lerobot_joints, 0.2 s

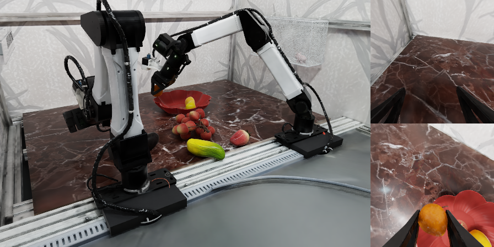R joints 37 129 107 -34 2 0, 460 35 104, 47 32 -83, 58 -81 1, 47. L joints 5 89 18 46 -6 -6, 369 350 79, 89 17 -42, 21 -97 6, 94. Camera -539 472 445, 79 -45 -41, -50 -87 0
{"right_j1.pos": 36.7, "right_j2.pos": 128.8, "right_j3.pos": 107.4, "right_j4.pos": -34.3, "right_j5.pos": 1.6, "right_j6.pos": 0.3, "right_grip.pos": 50, "left_j1.pos": 4.9, "left_j2.pos": 89.3, "left_j3.pos": 17.9, "left_j4.pos": 46.4, "left_j5.pos": -5.6, "left_j6.pos": -6.0, "left_grip.pos": 100}

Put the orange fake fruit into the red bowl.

{"right_j1.pos": 32.0, "right_j2.pos": 124.1, "right_j3.pos": 104.3, "right_j4.pos": -38.4, "right_j5.pos": -4.6, "right_j6.pos": -8.4, "right_grip.pos": 45, "left_j1.pos": 4.9, "left_j2.pos": 89.3, "left_j3.pos": 17.9, "left_j4.pos": 46.4, "left_j5.pos": -5.6, "left_j6.pos": -6.0, "left_grip.pos": 100}
